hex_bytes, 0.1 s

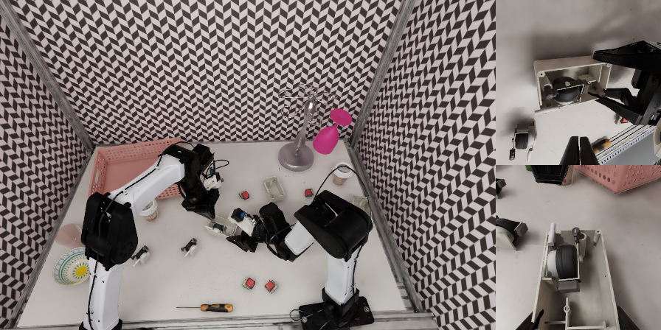R -49 845 428, -83 46 31, 35 0 94, 56. L -113 760 439, 33 92 -19, 90 -37 -24, 0. Camera 874, 0 76 65, 100 0 0

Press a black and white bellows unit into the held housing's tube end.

802803803800800800D5E7FE80C81B84A82760FFFF
